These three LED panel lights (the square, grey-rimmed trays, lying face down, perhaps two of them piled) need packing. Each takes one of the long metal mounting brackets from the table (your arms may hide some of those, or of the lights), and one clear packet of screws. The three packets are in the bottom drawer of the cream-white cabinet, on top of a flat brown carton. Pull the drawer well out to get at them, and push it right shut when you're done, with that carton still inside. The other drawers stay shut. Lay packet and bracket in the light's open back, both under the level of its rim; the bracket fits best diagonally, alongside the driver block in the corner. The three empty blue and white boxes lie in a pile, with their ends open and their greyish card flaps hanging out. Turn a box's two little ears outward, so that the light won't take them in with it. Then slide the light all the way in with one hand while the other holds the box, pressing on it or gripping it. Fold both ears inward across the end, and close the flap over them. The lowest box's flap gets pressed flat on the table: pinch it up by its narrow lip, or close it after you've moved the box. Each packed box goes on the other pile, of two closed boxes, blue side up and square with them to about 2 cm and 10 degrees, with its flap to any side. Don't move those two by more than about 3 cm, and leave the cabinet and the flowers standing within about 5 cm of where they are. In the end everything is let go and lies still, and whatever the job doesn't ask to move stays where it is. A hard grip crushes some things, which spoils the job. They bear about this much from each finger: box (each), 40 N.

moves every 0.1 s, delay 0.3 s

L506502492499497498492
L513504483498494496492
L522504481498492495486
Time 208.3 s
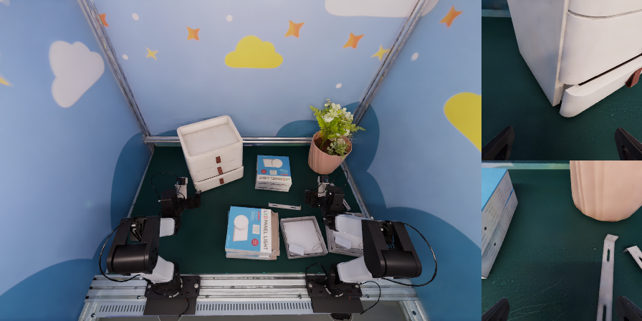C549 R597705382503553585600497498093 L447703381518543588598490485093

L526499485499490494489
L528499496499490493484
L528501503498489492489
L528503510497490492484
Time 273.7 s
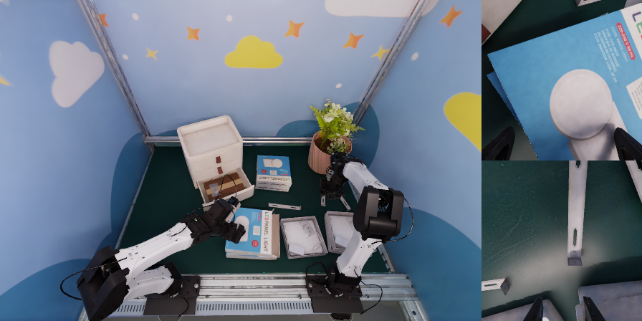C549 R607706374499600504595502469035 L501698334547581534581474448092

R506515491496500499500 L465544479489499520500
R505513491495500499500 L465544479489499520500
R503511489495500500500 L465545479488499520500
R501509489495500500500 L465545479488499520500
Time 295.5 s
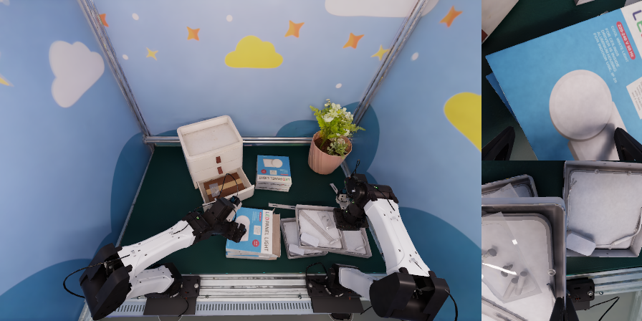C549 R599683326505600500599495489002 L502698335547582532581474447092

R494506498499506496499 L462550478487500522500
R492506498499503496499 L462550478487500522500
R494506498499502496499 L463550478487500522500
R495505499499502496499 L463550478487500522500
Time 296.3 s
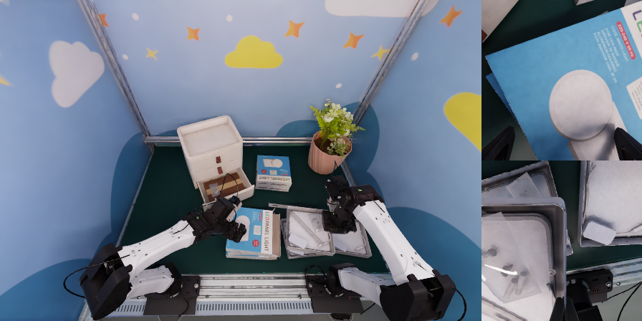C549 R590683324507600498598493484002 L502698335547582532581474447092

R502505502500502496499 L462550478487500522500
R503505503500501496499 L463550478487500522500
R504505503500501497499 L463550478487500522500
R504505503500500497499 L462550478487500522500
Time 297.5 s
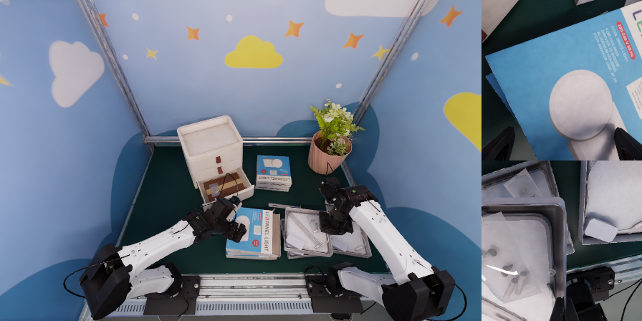C549 R589684324510599498598490482002 L502698335547582532581474447092

L462550478487500522500
L462550478487500522500
R492504495500502500499 L462550478487500522500
R486507492500504500499 L462550478487500522500
R485507491500505500499 L462550478487500522500
R489508495501505499499 L463550478487500522500
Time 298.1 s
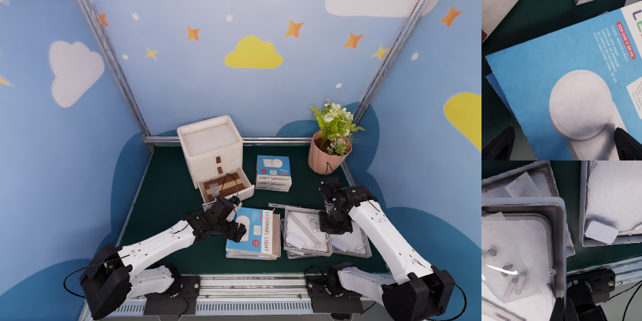C549 R589685324510599498598490482002 L502698335547582532581474447092

R493508498501504499499 L463550478487500522500
R495509499 L462550478487500522500
R497506501 L462550478487500522500
R497506502501501499499 L462550478487500522500
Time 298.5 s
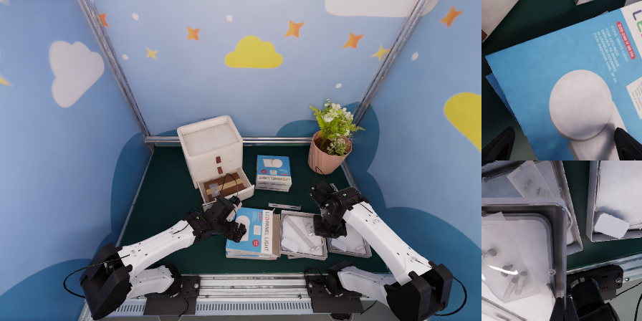C549 R584688321512599497597488481002 L502698335547582532581474447092

R497506502 L462550478487500522500
R497508502 L462550478487500522500
R497508502 L462550478487500522500
R498505502 L462550478487500522500
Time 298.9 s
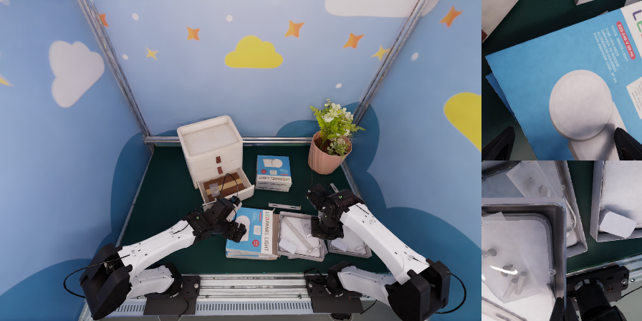C549 R583691321512599496597487480002 L502698335547582532581474447092

R499502502 L462550478487500522500
L462550478487500522500
L463550478487500522500
L462550478487500522500
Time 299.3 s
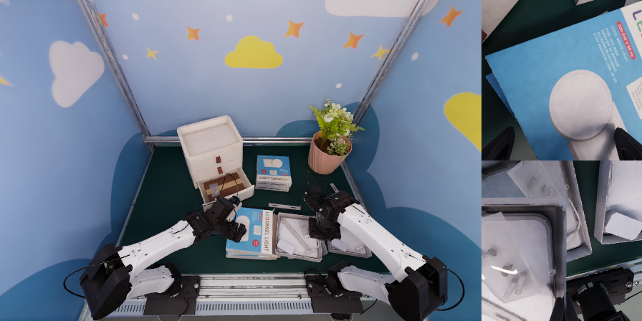C549 R582693321512599497597487480002 L502698335547582532581474447092

L462550478487500522500
L463550478487500522500
L462550478487500522500
L462550478487500522500
R498500501 L462550478487500522500
R495501502 L463550478487500522500
R493501503501500499499 L463550478487500522500
R492500503 L462550478487500522500
R491499503 L462550478487500522500
R492498503 L462550478487500522500
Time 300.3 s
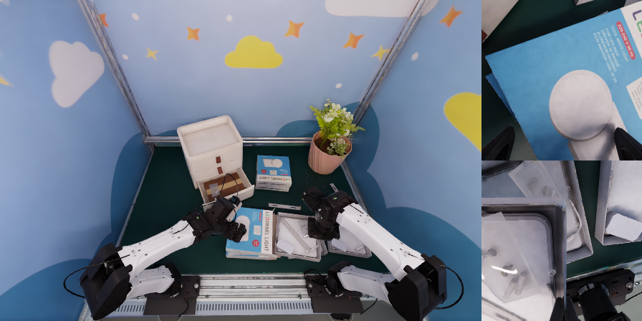C549 R581693321514599497597486481002 L502698335547582532581474447092

R492498503 L462550478487500522500
R491498503 L462550478487500522500
R492498503 L462550478487500522500
R491499504501500501499 L462550478487500522500
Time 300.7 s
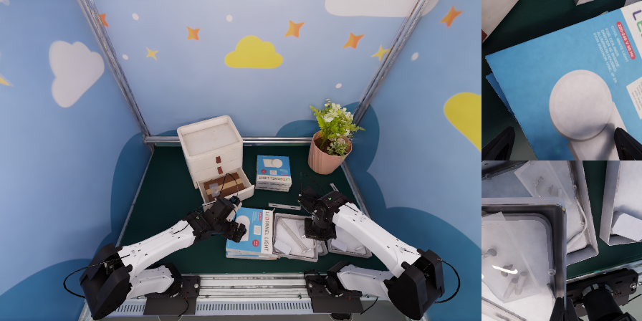C549 R579694321515599497597485481002 L502698335547582532581474447092

R490501505501499502499 L462550478487500522500
R489502506 L462550478487500522500
R488505506501499505499 L462550478487500522500
R487507507501498507499 L462550478487500522500
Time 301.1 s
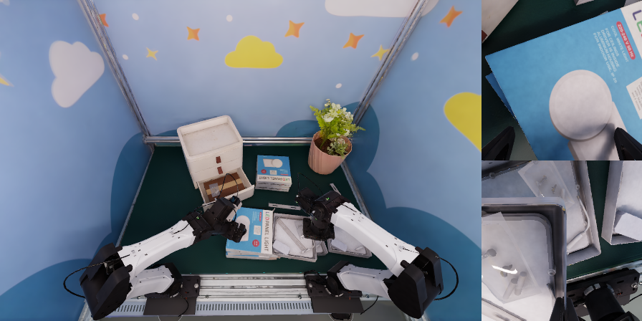C549 R578694322516599498597484482002 L502698335547582532581474447092

R486509508501497508499 L462550478487500522500
R486510507501497509499 L462550478487500522500
R484512507501498509499 L462550478487500522500
R500500500500500500499 L462550478487500522500
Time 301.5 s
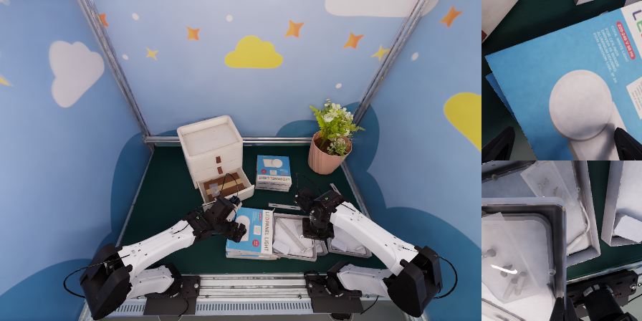C549 R578694322516599498597484483002 L502698335547582532581474447092

R500500500 L462550478487500522500
L462550478487500522500
L462550478487500522500
R501499499500502502499 L462550478487500522500
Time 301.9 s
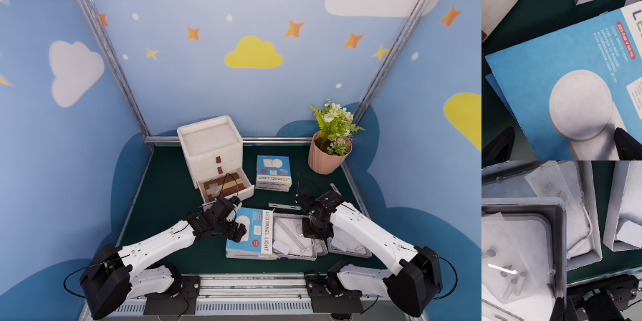C549 R578694323514599499598486484002 L502698335547582532581474447092

R505499497499503502499 L462550478487500522500
R505499497499503502499 L462550478487500522500
R506498496499504502499 L462550478487500522500
R508497495499504502499 L462550478487500522500
R508497494499503502499 L462550478487500522500
R509495494 L462550478487500522500
R509494494 L462550478487500522500
R507495494 L462550478487500522500
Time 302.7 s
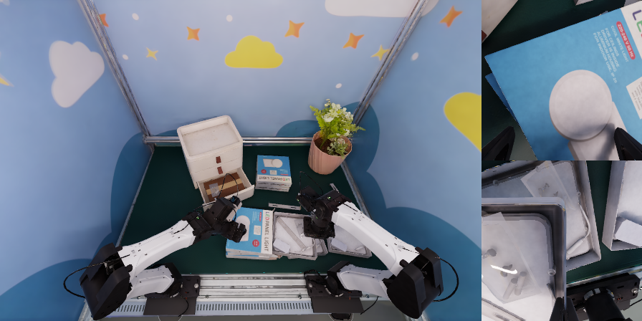C549 R579694323514599499597486480002 L502698335547582532581474447092

R504495494 L462550478487500522500
R502495495 L462550478487500522500
R502495495 L462550478487500522500
R502496496 L462550478487500522500
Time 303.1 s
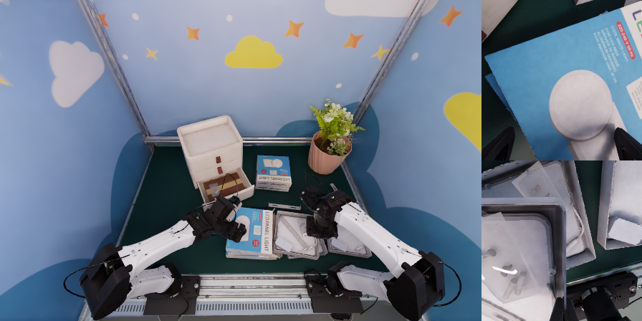C549 R581693323514599498597486479002 L502698335547582532581474447092

R501496496 L462550478487500522500
R501496497 L462550478487500522500
R500497498 L462550478487500522500
R499498499 L462550478487500522500
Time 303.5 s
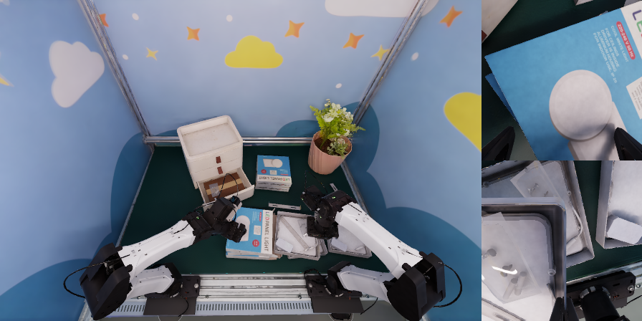C549 R582693322514599498597486480002 L502698335547582532581474447092

L462550478487500522500
R499499501 L462550478487500522500
R499499502 L462550478487500522500
R499499502 L462550478487500522500
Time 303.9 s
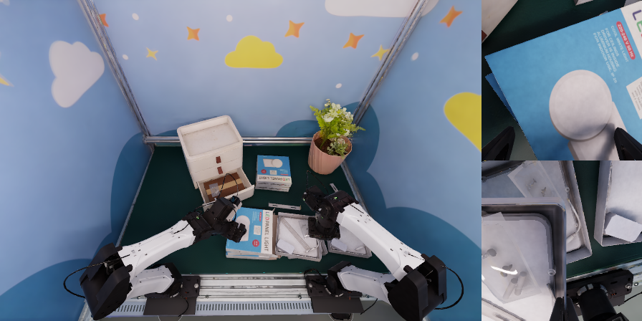C549 R582693321513599497597486481002 L502698335547582532581474447092

R499499502 L462550478487500522500
R499499502 L462550478487500522500
L462550478487500522500
L462550478487500522500
L462550478487500522500
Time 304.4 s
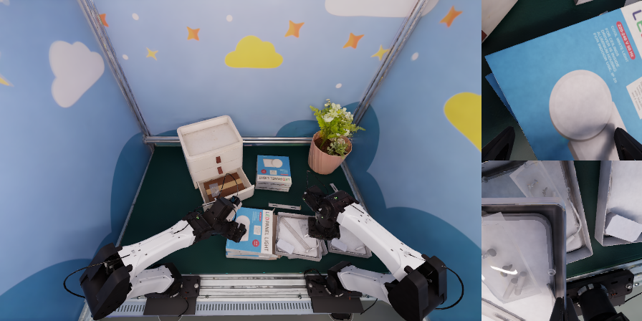C549 R582692322513599497597487481002 L502698335547582532581474447092

L462550478487500522500
R497500501 L462550478487500522500
R494500502 L462550478487500522500
R494500502 L462550478487500522500
R492501502 L462550478487500522500
R491502501 L462550478487500522500
R491502501 L462550478487500522500
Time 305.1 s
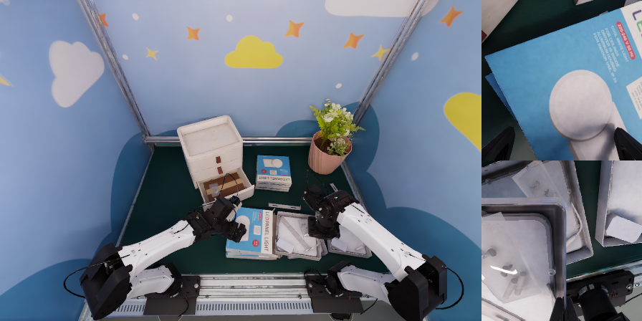C549 R581692322512599498597487481002 L502698335547582532581474447092

R491503502 L462550478487500522500
R490503502 L462550478487500522500
R491503502 L462550478487500522500
R489505503 L462550478487500522500
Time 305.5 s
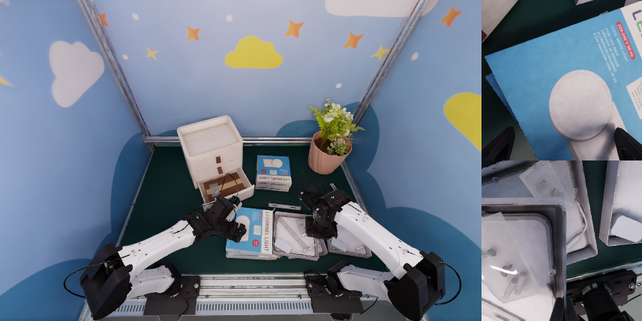C549 R579692322513599498597487482002 L502698335547582532581474447092

R486507504501501502499 L462550478487500522500
R485508505 L462550478487500522500
R484510506501500505499 L462550478487500522500
R484512507501500507499 L462550478487499522500
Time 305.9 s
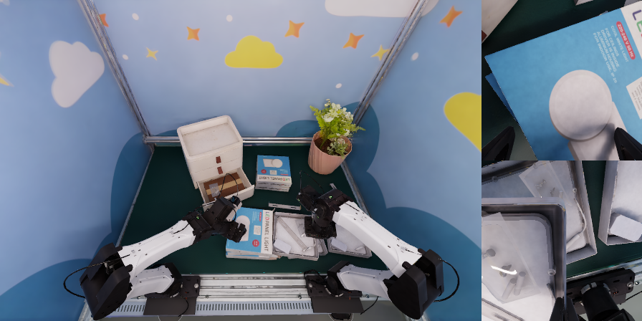C549 R579692322516599498597484482002 L502698335547582532580474447092

R483514507501499509499 L463550478487499522500
R482516508502499510499 L462550478487499522500
R482516507501499510499 L462550478487499522500
R482515507501499510499 L462550478487499522500
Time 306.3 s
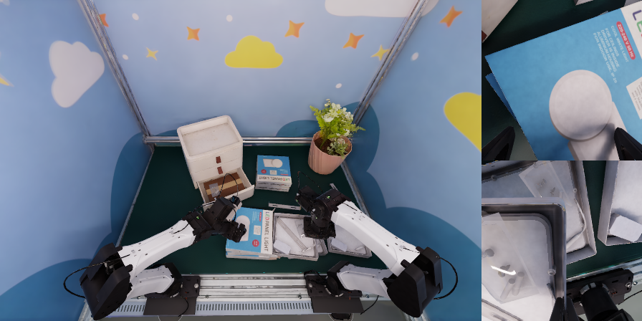C549 R578693323516599498597484484002 L502698335547582532580474446092

R485513506501499508499 L462550478487499522500
R485513505500499508499 L462550478487499522500
R487512504500499506499 L463550478487499522500
R489510504500499505499 L462550478487499522500
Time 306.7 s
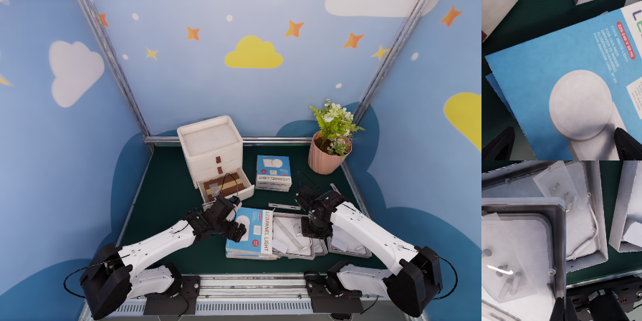C549 R575695324510599500598490485002 L502698335547582532580474446092

R492509502500499504499 L462550478487499522500
R493508502500499504499 L462550478487499522500
R493507502500499503499 L462550478487499522500
R494507501500499503499 L462550477487500522500
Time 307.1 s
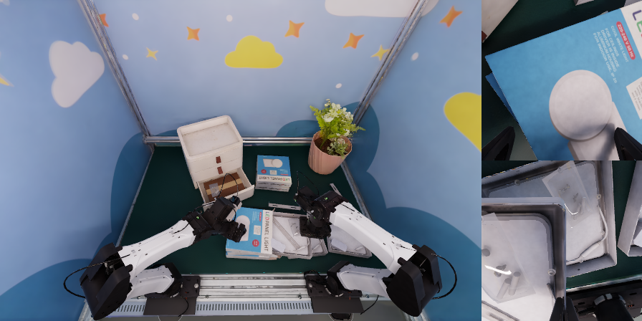C549 R574696324508600500599492485002 L502698335547582532580474446092

R495506501 L462550477487500522500
R497504500 L462550477487499522500
R499502500 L462550478487499522500
L462550478487499522500
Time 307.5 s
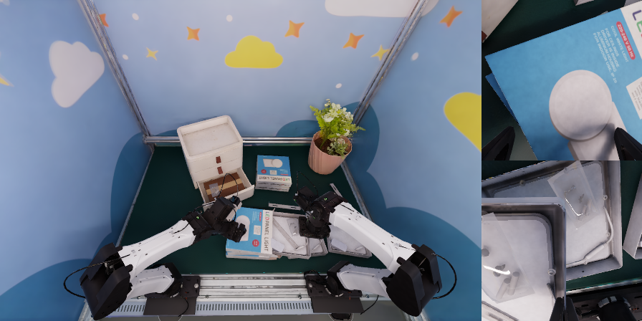C549 R573697325505600500599495485002 L502698335547582532580474446092

L462550478487499522500
R502500499 L462550477487499522500
R502500499 L462550477487499522500
R502500499 L462550478487499522500
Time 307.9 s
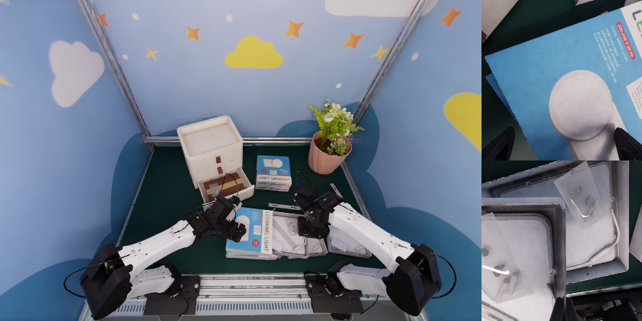C549 R572698325504600501599496485002 L502698335547582532580474446092

R502500499 L462550478487499522500
R502500499 L462550478487499522500
R502500499 L462550478487499522500
R502500499 L462550478487499522500
R502500499 L462550478487499522500
R502500498 L462550477487499522500
R501500498 L462550477487499522500
L462550478487499522500
L462550478487499522500
L462550478487499522500
L462550478487499522500
L462550478487499522500
L462550478487499522500
L462550477487499522500
L462550477487499522500
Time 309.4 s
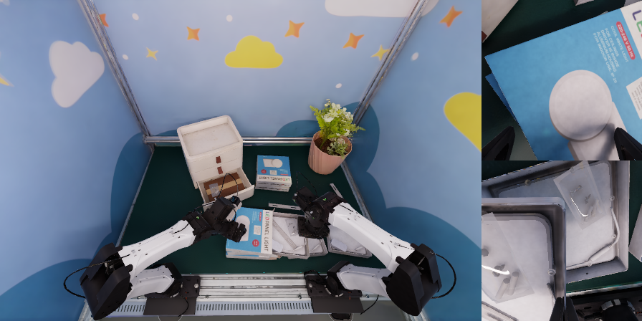C549 R572698325504600500599496486002 L502698335547582532580474446092

R492502503 L462550478487499522500
R484504505500499502499 L462550478487499522500
R475505507500500502499 L462550478487499522500
R468505509500502503499 L462550478487499522500
R462504509501502503499 L462550478487499522500
R459503510501503503499 L462550478487499522500
R457501510501503503499 L462550477487499522500
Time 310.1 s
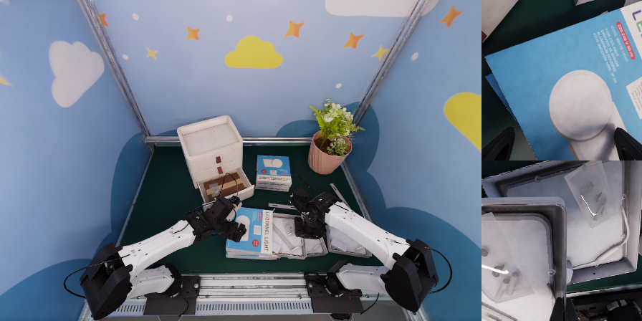C549 R567699325504600499599496488003 L502698335547582532580474446092

R457501511502503502499 L462550477487499522500
R456501511502503502499 L462550478487499522500
R457501511502502502499 L462550478487499522500
R470501510502502502499 L462550478487499522500
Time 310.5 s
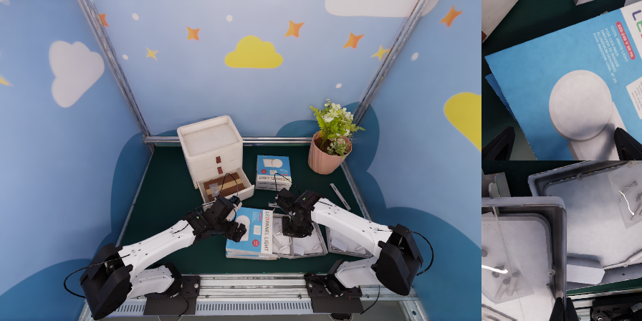C549 R553700327502600498599498489002 L502698335548582532580474446092

R483502508501502502499 L462550478487499522500
R493501506501503501499 L462550478487499522500
R495501505 L462550477487499522500
R495501505501503500514 L462550477487499522500
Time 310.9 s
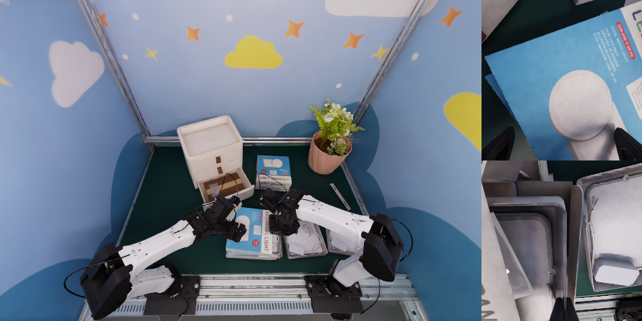C549 R545700328501600499599499489002 L502698335548582532580474446092

R496501506501502500510 L462550478487499522500
R496501505501502500506 L462550478487499522500
R497498504 L462550478487499522500
R499497503 L462550478487499522500
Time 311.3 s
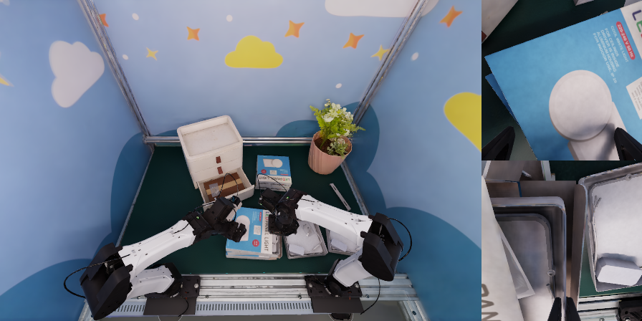C549 R544701328501600498599499488013 L502698335548582532580474446092

R500499502 L462550478487499522500
R501486504504494504500 L462550478487499522500
R501474506506489508500 L462550477487499522500
R502473507508488510500 L462550477487499522500
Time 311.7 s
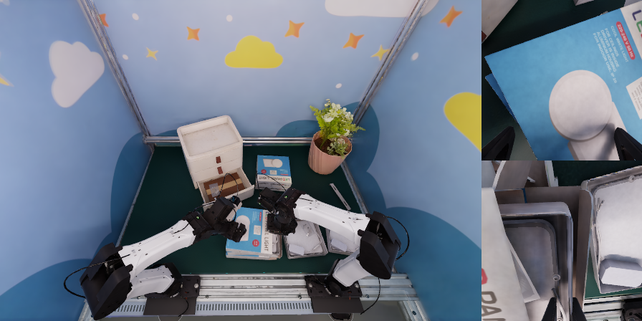C549 R543700329501600499599499487012 L502698335548582532580474446092

R502477505508488511500 L462550478487499522500
R502487503508485512500 L462550478487499522500
R501496502509482514500 L462550478487499522500
R503502498509479515500 L462550477487499522500
